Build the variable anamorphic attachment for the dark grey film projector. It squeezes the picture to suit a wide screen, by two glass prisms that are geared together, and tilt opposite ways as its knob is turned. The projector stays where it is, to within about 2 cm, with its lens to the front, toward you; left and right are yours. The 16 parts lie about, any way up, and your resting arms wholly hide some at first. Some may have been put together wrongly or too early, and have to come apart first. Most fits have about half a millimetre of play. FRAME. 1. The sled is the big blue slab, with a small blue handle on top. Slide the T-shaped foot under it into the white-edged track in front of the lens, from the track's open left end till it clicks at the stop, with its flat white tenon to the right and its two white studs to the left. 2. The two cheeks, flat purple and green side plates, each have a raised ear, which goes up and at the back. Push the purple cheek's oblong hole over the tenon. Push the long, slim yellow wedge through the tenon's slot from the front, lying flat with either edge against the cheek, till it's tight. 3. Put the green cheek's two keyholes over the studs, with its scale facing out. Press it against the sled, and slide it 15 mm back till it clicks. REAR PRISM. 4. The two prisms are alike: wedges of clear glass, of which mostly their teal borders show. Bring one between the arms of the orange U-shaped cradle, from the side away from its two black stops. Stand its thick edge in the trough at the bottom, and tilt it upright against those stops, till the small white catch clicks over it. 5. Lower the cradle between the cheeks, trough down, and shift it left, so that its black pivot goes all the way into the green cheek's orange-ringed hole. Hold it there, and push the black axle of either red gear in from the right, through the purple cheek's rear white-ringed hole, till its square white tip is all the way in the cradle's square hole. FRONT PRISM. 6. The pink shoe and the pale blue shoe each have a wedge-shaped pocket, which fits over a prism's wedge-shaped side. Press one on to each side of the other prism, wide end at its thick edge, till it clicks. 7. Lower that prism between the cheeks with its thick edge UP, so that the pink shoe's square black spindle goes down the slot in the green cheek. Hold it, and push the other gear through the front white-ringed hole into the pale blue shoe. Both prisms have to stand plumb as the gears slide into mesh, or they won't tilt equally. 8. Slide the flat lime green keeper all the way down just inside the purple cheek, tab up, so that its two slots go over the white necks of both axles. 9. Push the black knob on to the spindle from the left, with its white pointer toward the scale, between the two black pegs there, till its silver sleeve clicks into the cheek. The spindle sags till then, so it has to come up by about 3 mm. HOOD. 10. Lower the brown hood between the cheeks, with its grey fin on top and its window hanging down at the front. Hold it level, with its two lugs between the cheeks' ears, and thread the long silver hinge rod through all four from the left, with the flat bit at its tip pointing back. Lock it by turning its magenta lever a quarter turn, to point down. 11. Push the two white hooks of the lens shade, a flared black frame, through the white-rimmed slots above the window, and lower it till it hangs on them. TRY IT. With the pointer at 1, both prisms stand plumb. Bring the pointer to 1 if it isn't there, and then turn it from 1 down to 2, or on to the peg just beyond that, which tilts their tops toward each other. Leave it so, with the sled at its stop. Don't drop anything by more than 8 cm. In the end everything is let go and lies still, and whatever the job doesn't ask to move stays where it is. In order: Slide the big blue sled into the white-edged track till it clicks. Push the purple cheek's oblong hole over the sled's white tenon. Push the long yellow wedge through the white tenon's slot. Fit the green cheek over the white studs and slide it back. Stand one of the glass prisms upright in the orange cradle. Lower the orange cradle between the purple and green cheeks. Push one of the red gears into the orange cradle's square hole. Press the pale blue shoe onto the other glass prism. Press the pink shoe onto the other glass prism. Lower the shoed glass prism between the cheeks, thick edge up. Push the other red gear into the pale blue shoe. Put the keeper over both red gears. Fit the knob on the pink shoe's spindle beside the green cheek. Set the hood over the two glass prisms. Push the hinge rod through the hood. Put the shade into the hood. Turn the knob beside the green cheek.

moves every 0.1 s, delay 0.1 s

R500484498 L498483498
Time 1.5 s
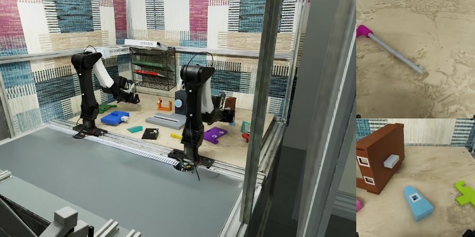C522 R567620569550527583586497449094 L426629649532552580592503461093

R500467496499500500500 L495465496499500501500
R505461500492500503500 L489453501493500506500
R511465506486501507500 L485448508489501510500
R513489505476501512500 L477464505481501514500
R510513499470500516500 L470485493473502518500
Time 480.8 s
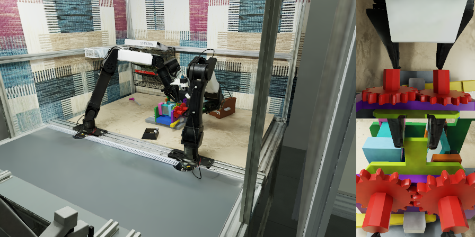C522 R512623575422542546550498587057 L503609581547584474451501413017

R499496502 L501503500
R499496502 L501502500
R499496502 L501502500
R499496502 L501502500
R499496502 L501502500
R499496502 L501502500
R499496502 L501502500
R499496502 L501502500
R499496502 L501502500
R499496502
R499496502 L501504500
R499496502 L501505500501500501490
R499496502 L501507500
R499496502 L500508500501500502490
R499496502 L500507500
R499496502 L500506500
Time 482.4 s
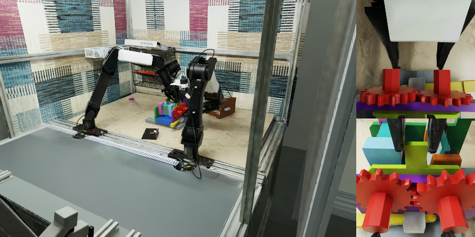C522 R512623575422542546550498587057 L503610581547585474451501413017

R499496502 L500505500
R499496502 L500504500
R499496502 L500503500
R499496502 L500503501
R499496502 L499502501
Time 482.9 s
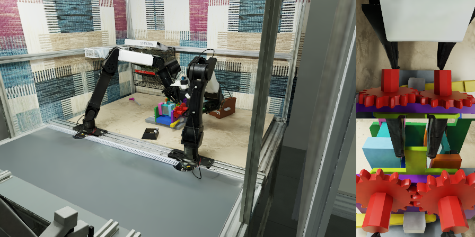C522 R512623575422542546550498587057 L503611581546585475451501413017

R499496502 L499502500
R499496502 L499502501
R499496502 L500502501
R499496502 L500502500
R499496502
R499496502 L499502501
R499496502 L499502501
R499496502
R501495500 L500502500
R504494499501499502500
R507494498 L500501500
R509493497499500503500 L500501500500501500490
R509496496497500504500
R507501494496501504500 L500501500500501500516
R507506493494502504500 L500501500500501500516
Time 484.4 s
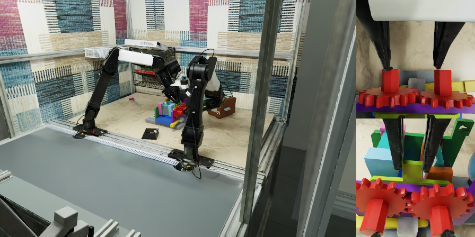C522 R513619577421540546547491588057 L503611581546585475451501413018

R506511491492503503500 L499500500500501500513
R507511491491503503500 L496496500
R507512492491503503500 L496493500
R506512492491503502500 L497493500
R503509495493502502500 L497493500
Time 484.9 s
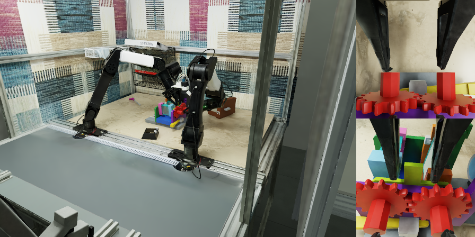C522 R513619576420539546547494588057 L504613580546585475450501414031

R501506497496501500500 L497493500
R501504498 L497493500
R501504499 L498493500
R501504499 L499492500
R501503499 L500492500
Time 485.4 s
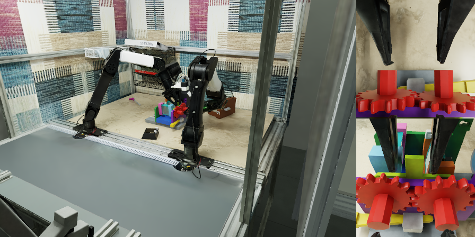C522 R514620575420539545548498588057 L503614580545586474450500414031

R501503499 L501492500
R500502500 L501494500
L501496500
L502498500
L502499500
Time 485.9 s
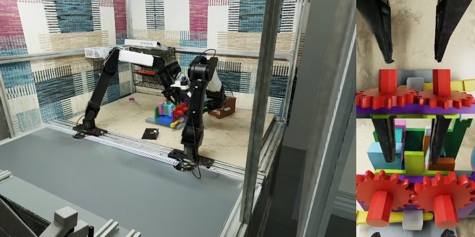C522 R514620575420541545548498588057 L503612580545585474450501414031

hold
hold
hold
hold
R512486496498501495500 L488489507500497501500
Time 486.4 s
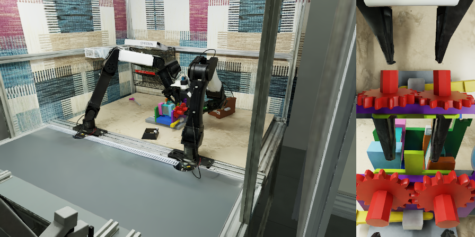C522 R514621575420541545548498587057 L503611580546585475450501414031

R524472492496502490500 L476477514500494502500
R530459492497503487500 L463475515500490504500
R529451491500503486500 L455480517501486505500
R521451486500502488500 L451492514501484508500
R517454483499502489500 L451507512500483511500
